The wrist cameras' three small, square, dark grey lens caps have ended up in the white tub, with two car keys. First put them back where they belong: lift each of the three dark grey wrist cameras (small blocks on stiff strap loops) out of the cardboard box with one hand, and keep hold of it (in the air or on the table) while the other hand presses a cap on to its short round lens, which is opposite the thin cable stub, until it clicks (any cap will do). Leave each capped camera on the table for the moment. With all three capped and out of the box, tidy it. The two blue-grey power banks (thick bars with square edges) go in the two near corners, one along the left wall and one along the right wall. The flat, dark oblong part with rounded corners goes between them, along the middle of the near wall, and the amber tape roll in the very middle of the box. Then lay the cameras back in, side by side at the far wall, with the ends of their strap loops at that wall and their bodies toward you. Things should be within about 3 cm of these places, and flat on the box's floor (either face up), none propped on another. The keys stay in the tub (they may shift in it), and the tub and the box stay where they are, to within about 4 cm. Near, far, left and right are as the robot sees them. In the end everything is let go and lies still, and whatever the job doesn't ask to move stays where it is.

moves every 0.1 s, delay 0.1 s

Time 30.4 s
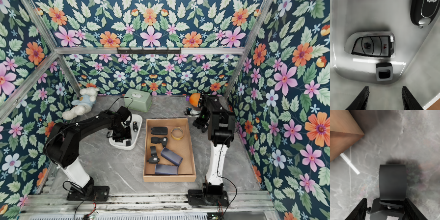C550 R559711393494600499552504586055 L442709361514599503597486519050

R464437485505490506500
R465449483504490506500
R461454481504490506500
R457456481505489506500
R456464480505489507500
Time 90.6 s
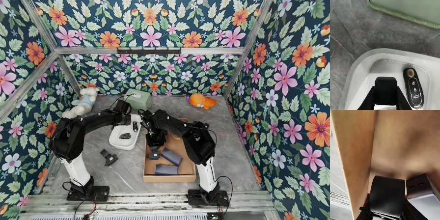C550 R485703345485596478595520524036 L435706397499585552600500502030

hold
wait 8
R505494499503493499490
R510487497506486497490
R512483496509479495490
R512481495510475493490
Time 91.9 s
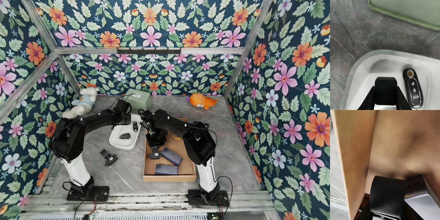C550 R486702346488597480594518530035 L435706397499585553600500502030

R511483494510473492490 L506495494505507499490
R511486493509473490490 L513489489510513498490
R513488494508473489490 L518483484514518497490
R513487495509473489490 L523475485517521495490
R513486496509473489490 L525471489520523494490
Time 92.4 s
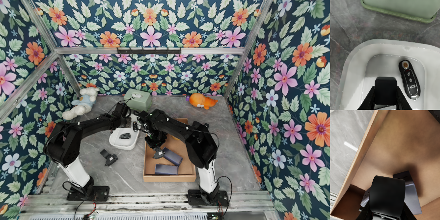C550 R489697345500600490581505559035 L438705392505582558600500493030

R513485496509473489490 L526473489520523494490
R513485496509473490490 L526474488520524495490
R513485497509473489490 L528473488520524495490
R513486497509473489490 L528472488521525494490
R514488496509473488490 L528471487521525494490
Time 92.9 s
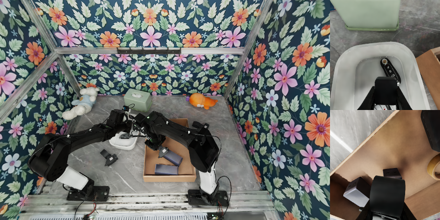C550 R492692344511599505558490581035 L445697386524568570595499468030

R515490495509473488490 L528471486521525494490
R516491495509473487490 L529470485521525494490
R515491496509474487490 L529469483522526494490
R513491498509474487490 L528469482522526494490
R513492498510474487490 L528469481522526494490
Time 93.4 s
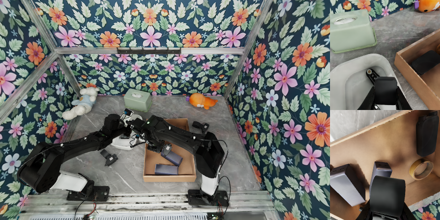C550 R495687343518596521528475593035 L453689381546551573583503445030

R512492499510473487490 L529468480523526494490
R511491499510473487490 L529468478523526494490
R510489500510474487490 L528468477523526494490
R510490501510475486490 L527468476523526494490
R511490501510475484490 L526468475523526494490
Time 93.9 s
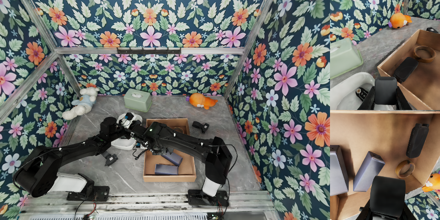C550 R498683341520591537495463593035 L462682375567533566566513426030

R511490500510476482490 L526468474523526494490
R511490500511477481490 L525469472523526494490
R511489500511479479490 L525471472523526495490
R512489501511480478490 L524476471522526495490
R513488501511481477490 L523478471522526496490
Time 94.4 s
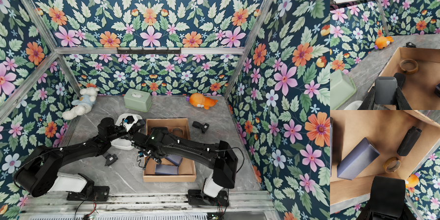C550 R501678341522581554463456582035 L471671369585514551547528416030

R516488500511481476490 L523477470522526495490
R516486499511481475490 L523473470523526495490
R516485499511481475490 L523470471523526494490
R515485500512481475490 L522468472524526494490
R515486500512481474490 L520470471524525494490
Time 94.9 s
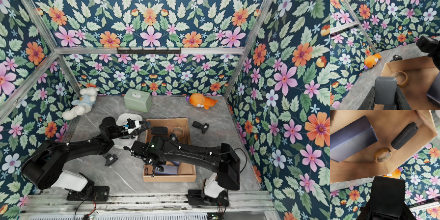C550 R504674340525569568436459565035 L479665362596502528524543413030

R515485500512481474490 L519474470523525495490
R514485500512481474490 L519476470523525495490
R513484500512481474490 L518477471522525495490
R512484500512481474490 L517478471522525495490
R510483501513481475490 L516480471521524495490
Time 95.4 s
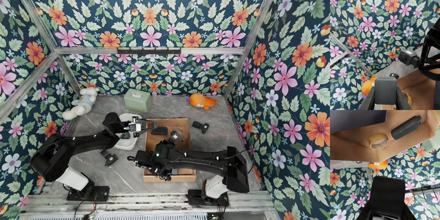C550 R508669339524554581415471544035 L488655354600493500505562422030

R509484501513481475490 L516481471521524495490
R508483500513481475490 L517484472520524496490
R507484500513482476490 L516487475519522496490
R504487501511486480490 L511493480515517498490
R503488501510490483490 L509500486511514499490
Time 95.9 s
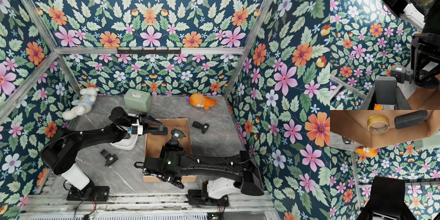C550 R512664338515539591403489521035 L496646346595490471490579440030

R502489500509493485490 L510505490509511500490
R503491499508494486490 L511508493507510500490
R504492499507495488490 L510509494505508500490
R505493499507495489490 L508508495504507501490
R504493499507496490490 L507506496505506500490
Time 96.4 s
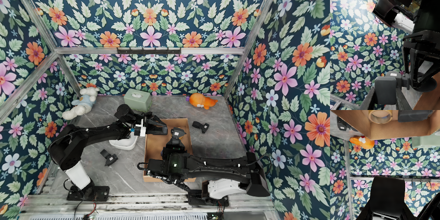C550 R513661338511532594401499513035 L501645343591492460485585449030

R504494499507496490490 L507504496505506500490
R503494499506496490490 L508507496504506500490
R503496499506497491490 L506509497502505501490
R502497500505498493490 L503509498501504502490
R501499500505499494490 L500507499501503502490
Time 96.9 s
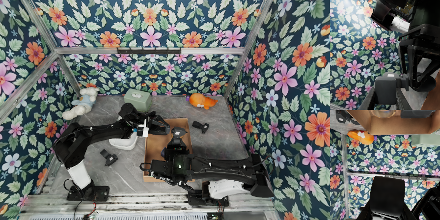C550 R514659337509529595400503509035 L504645342589492455484587454030

R500499500504499495490 L499505499500503501490
R501499500504499495490 L499506499
R501500500504499495490 L499506499
R501500500503499496490 L499505499
R500499500502500497490 L499502499
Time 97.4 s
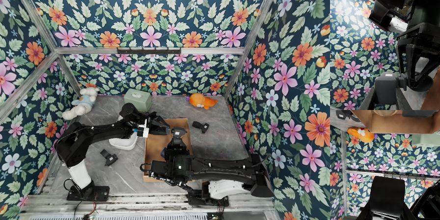C550 R514659337510527596401506508035 L504646342588493454483588455030

hold
hold
hold
hold
hold
